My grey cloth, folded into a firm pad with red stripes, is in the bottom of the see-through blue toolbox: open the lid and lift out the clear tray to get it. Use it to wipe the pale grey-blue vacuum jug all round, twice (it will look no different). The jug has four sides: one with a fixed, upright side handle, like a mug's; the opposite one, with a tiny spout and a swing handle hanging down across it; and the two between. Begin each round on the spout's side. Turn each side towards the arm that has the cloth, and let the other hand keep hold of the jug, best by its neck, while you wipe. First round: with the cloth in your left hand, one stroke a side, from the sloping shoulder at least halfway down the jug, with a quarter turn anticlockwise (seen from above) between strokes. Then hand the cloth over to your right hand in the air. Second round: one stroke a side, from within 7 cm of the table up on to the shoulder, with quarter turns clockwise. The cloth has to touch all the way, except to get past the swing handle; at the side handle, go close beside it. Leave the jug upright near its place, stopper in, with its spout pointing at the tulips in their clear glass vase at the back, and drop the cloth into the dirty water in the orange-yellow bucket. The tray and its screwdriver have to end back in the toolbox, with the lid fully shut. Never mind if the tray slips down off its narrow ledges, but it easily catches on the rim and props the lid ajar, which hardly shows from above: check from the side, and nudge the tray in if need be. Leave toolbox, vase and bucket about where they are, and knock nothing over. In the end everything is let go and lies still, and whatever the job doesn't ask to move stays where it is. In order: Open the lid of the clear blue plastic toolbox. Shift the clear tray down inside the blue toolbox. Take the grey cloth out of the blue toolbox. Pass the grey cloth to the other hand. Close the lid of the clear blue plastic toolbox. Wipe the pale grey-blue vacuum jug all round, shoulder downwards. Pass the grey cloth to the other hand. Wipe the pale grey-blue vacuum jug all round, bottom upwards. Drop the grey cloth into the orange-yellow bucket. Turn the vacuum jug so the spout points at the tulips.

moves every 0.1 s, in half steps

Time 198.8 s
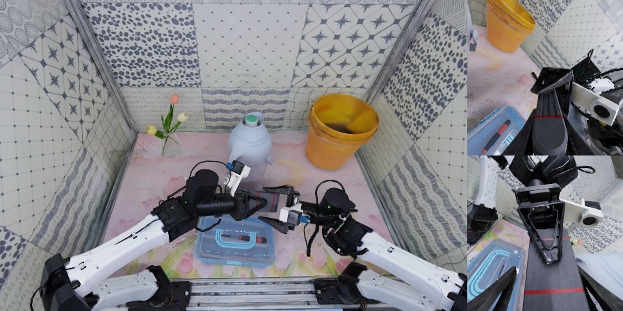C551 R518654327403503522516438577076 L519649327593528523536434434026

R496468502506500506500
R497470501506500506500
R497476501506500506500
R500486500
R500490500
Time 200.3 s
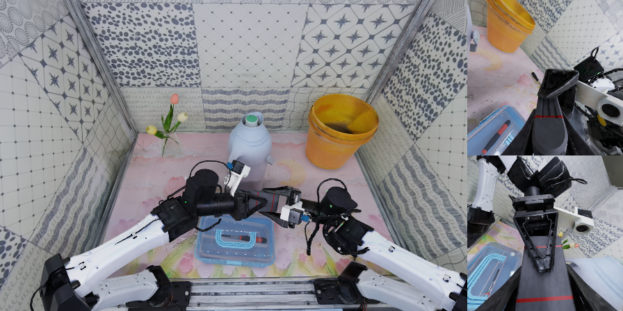C551 R518650328403499522518436575053 L519649327593528523536434434026

R499500502498500499488
R499500502498500499488
R500500500498500499488
R500502500 L498502499499502502525
R500502500 L498502499499502502525
R500502500 L498502499499500502518
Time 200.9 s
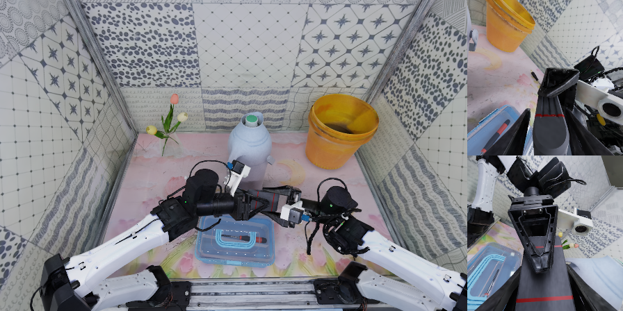C551 R518649328403499522518436575053 L519649327593528523536433435049

R500504500
R500506500
hold
R517510491500494500490 L489500496499502502500
R532516484502486501490 L477500489498504503500
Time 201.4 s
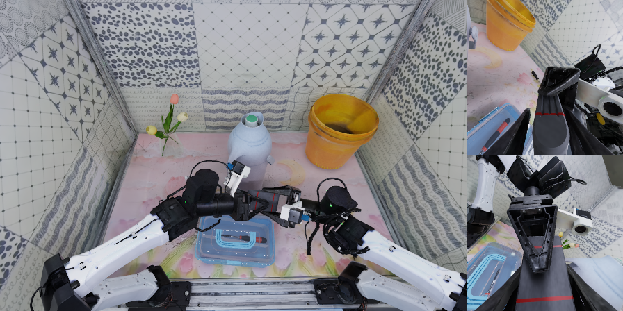C551 R518649328402499522518436575053 L519650327593529522536433435049

R556530491500490500490 L461490491501502503500
R571544497497494498490 L448478498504498500500
R563542495497494498490 L450472499507496500500
R539544513484500495490 L472470521517488503508
R518552533472506493490 L494472543525480508508
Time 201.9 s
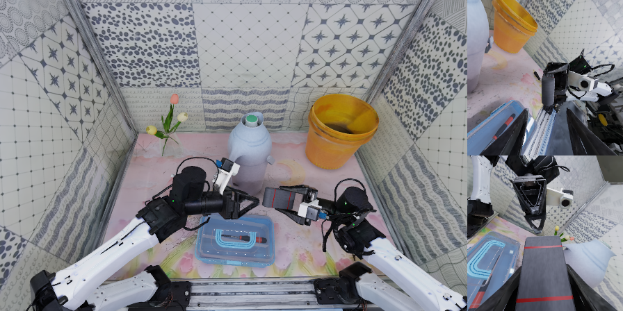C551 R530653332403500526521437575053 L512645328592529526539436434054

R506548529473506494490 L502482545523480509505
R510556543467514493490 L503484559526474511500
R517552554466520492490 L503480567530468513500
R517538547473518494490 L502478557527472509500
R520540553471522495490 L499468562530468508508
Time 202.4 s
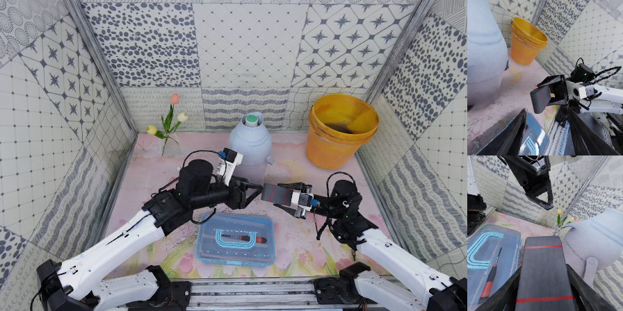C551 R532664341406511533525453585053 L513642337585531542552448432058

R522546557469524494490 L495462569533466507508
R521536547475522495490 L497462561529470505505
R525544549472524493490 L495458564531466506500
R528548551469526494490 L492456565534462508500
R525540545475522495490 L493458556529468505500
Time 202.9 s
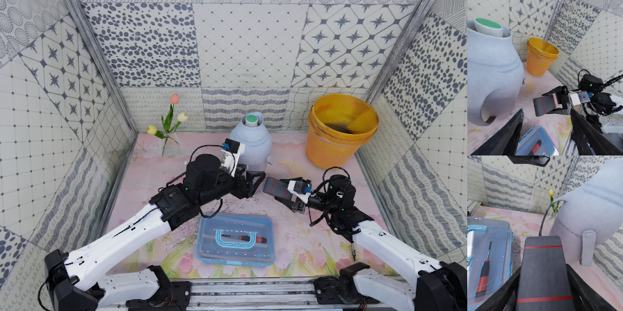C551 R536672351413523544536468588053 L514637346575528560566463435064

R531550546471524495490 L486454559530464508509
R536552546469526494490 L483452562532460509509
R530544540475522495490 L486456552527466506505
R532550540473524494490 L484456551525462508500
R537556540471526495490 L481454553527460509500
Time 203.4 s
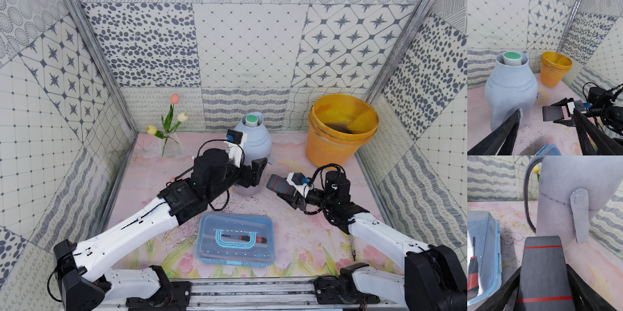C551 R541682359422535551548482586053 L513631355561523576579476443072

R535548534475522495490 L484458544524464507500
R540554535473524494490 L477456544525460508509
R542558531472526493490 L473456542524456510509
R537548528475522495490 L476458537521462508505
R542554527475524492490 L473458535519460507500
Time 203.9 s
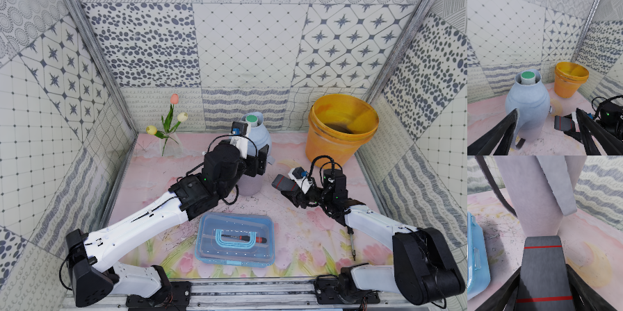C551 R548692365432547556560494580053 L512625361545517587589488456081

R548556528476526490490 L469460533518456508500
R545552526478524490490 L472464528517460507500
R533538515485518494490 L477468528514458508506
R518520506492510498490 L477472531511456509506
R511508502 L491478551507452508500
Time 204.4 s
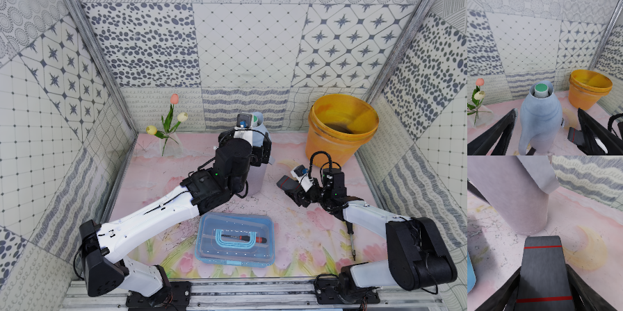C551 R554699370442557558570499571053 L510619367523511597597497477086

R507506500 L501490563501454505500
R505506499 L500502556500462504500
R505506499 L495516548495470504500
R503504499 L489518542495474504500
R503504499 L488514541496476500500
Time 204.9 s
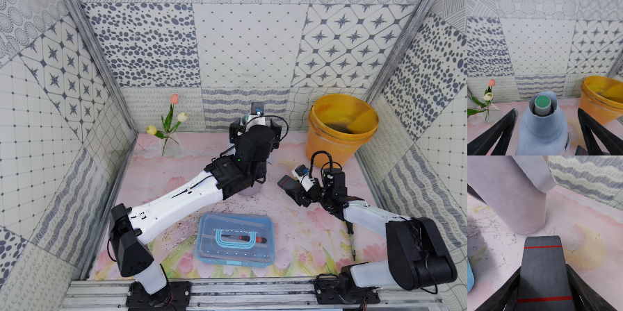C551 R555700370443557559571499570053 L514617377506510599600500494086

R499504497 L490518538496478500500
R499504497 L494522531495482501500
R498502496 L494522527495484501500
R498502496 L491520523495486501500
R498500496 L491520523497486501500
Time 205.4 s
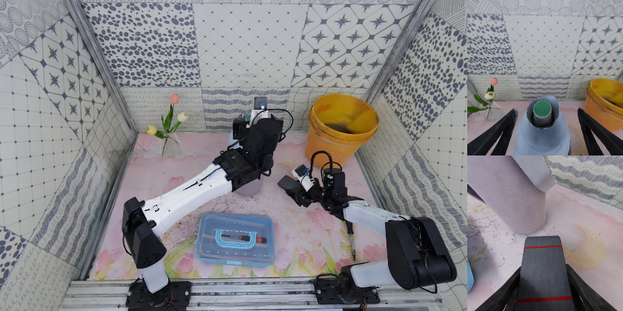C551 R555700370443557558571500570053 L515618382499512599600499501086

L491520523497486501500
L492520521496486502500
L493516517497488501500
L490514510497490501500
L489514507497490501500
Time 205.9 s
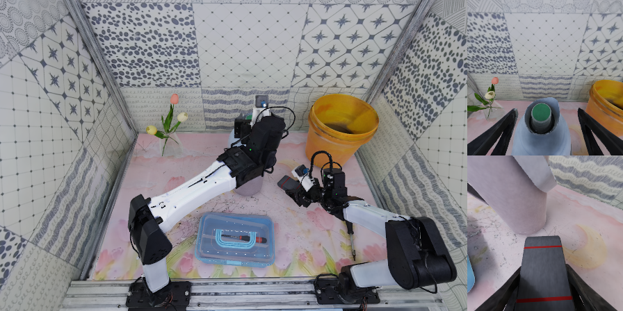C551 R555700370442557558571500571053 L515619384496512599600499504086

L489514507497492501500
L489514507497492501500
L489516507497492501500
L492514507498494503500
L495512504
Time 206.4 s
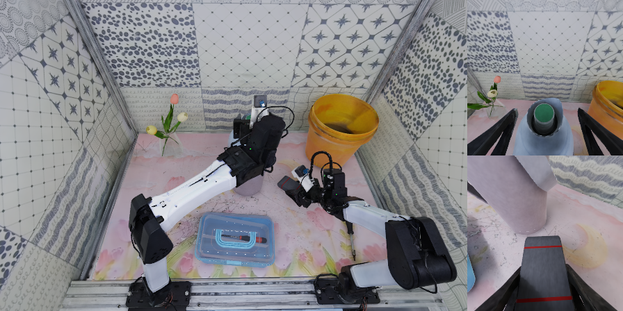C551 R555700370442557558571500571053 L514620385493513599600499507086

L499508502
L500506500
L500506500
L500506500
L500504500
L500504500
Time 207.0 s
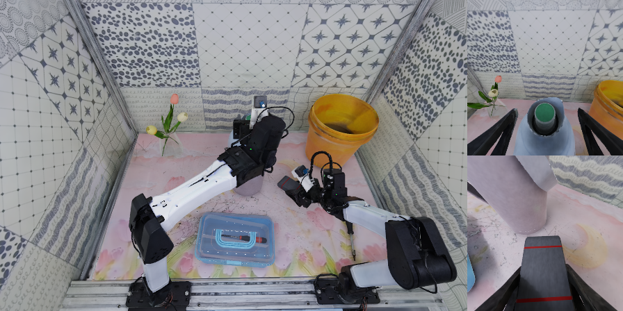C551 R555700370442557558571500571053 L514620385493513599600500507086

hold
hold
hold
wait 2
L500524504495500497500
L499548506490500494500
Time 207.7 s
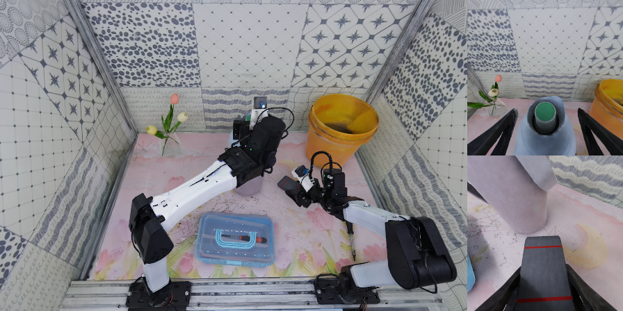C551 R555700370442557558571500571053 L513622385492514599600500508086

L500550507490500494500
L503546511490502497500
L506538517492504498500
L507532527494504499500
L507528532496504500500
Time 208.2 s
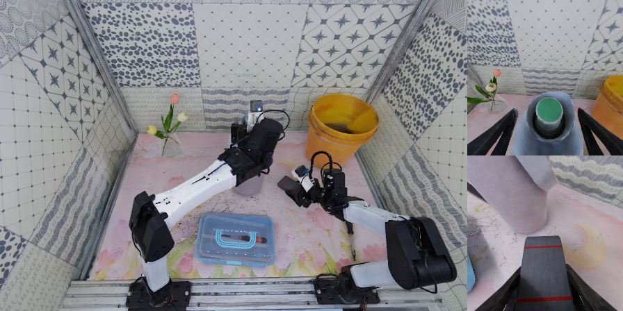C551 R555700370442557558571500571053 L512629388491519598600500509086

L510520531
L511506525
L508498523
L505490519
L505486519502502497500
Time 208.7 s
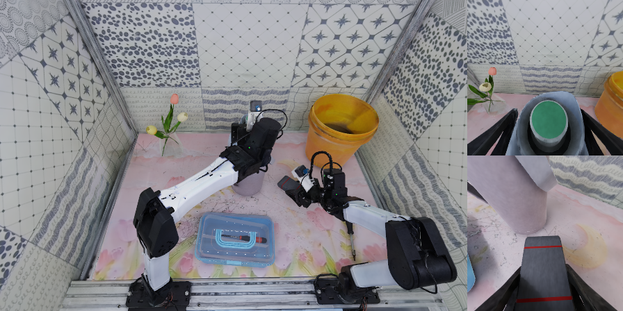C551 R555700370442557558571500571053 L512633393492521597600502508086

L504482521
L504484521
L504488514
L505490507
L507488504
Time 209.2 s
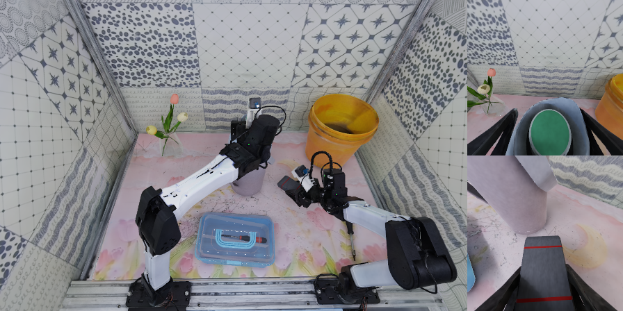C551 R555700370442557558571500571053 L512633395492521598600501508086

L505488503
L505488503
L505492503
L503496502
L504500500
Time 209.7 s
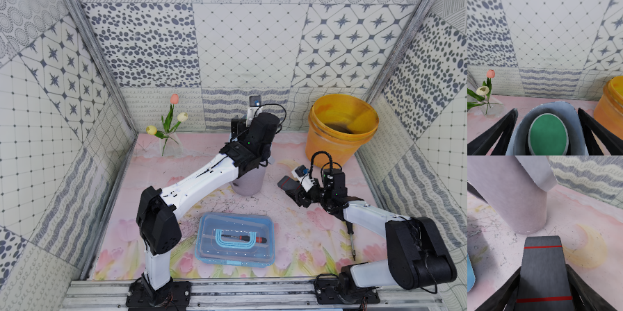C551 R555700370442557558571500571053 L512631396492520598600500508086

hold
hold
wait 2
L500500500500498500477
L500500500500498500477
L500500500500498500486
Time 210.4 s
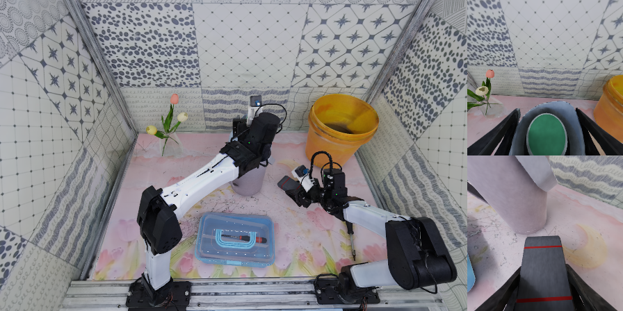C551 R555700370442557558571500571053 L512631396493520598600500508079

L498500499501498498486
L498500499501498498486
L512492500501512498490
L523484500503526499490
L531482499503542499490
L535482495503556499490
L538484490504564498490
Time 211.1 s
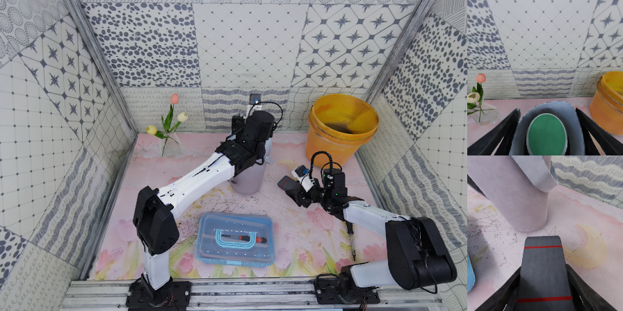C551 R555700370442557558571500571053 L513631398504520598600501496079

L546484480504570498490
L551486476504572498490
L554486471503574499490
L553486464504574500490
L551488460504574500490
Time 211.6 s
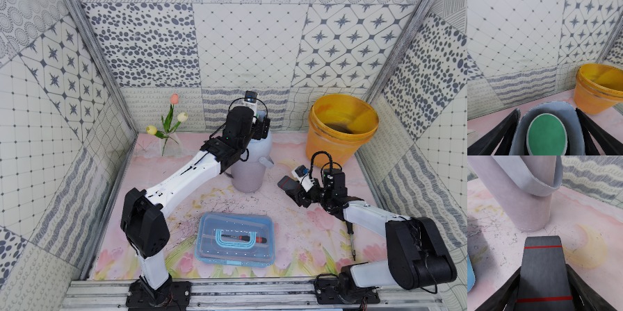C551 R555700370442557558571500571053 L516631399535521591593500464079

L544488456504574500490
L539490453503574499490
L534490450502574501490
L529492445502574501490
L525492445502572501490
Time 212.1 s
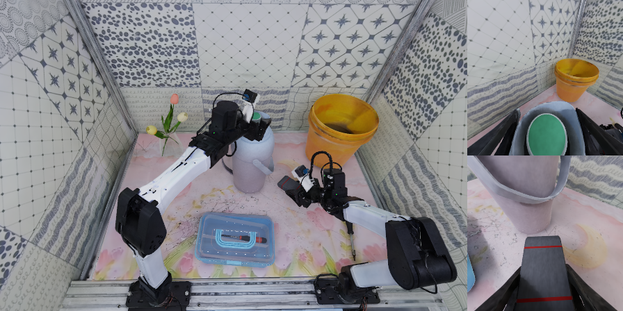C551 R555700370442557558571500571053 L519631397565520573575500434079

L522494446502570501490
L520494449500568500490
L516494456500566500490
L513496461500566500490
L512496459500566500490
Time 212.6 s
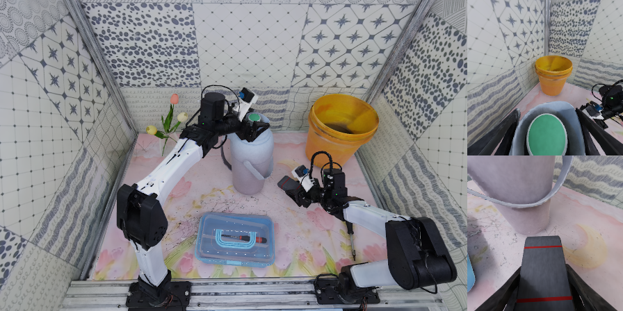C551 R555700370442557558571500571053 L520631395585522547549500413079

L513498457499566497490
L512498456499566497490
L511498458499564497490
L508498463500560496490
L507500465502552497490
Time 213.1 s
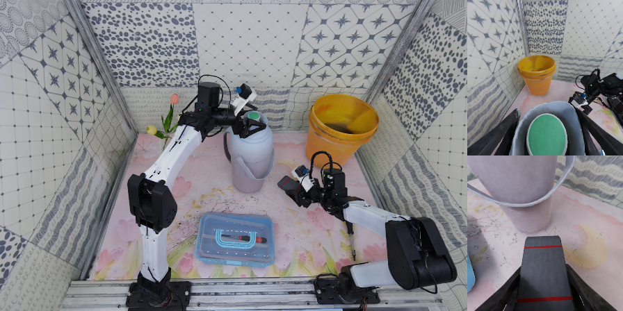C551 R555700370442557558571500571053 L520631395595522521521499402079

L507500467502544497490
L507500467502534497490
L505500468502524497490
L504500470502518497490
L501500475499516497490
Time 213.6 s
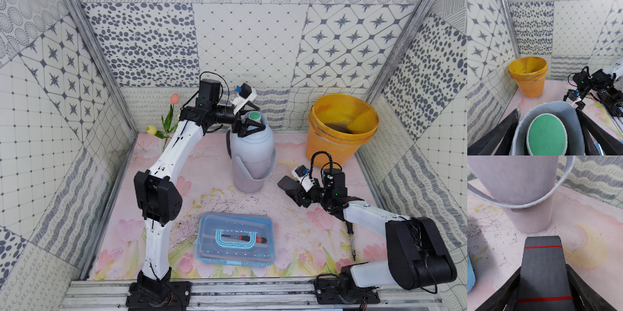C551 R555700370442557558571500571053 L521631394597521510510500400079

L501500478499514497490
L500500479499512497490
L500500484499510497490
L500502488498506499490
L501502491
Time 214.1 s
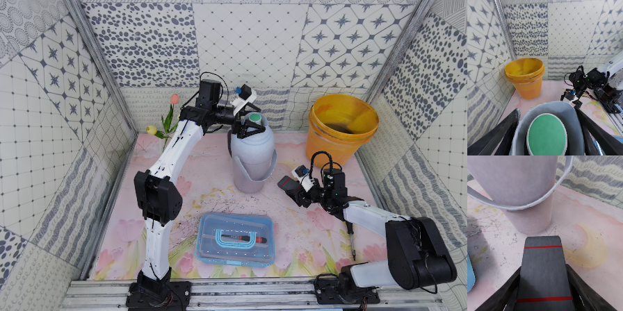C551 R555700370442557558571500571053 L521631391598520505505501400079

L500502496
L500502496
L499502497
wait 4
R473510503508500502490 L502508501
R447520504515500506490 L507512504
R429540510510498506490 L508514507
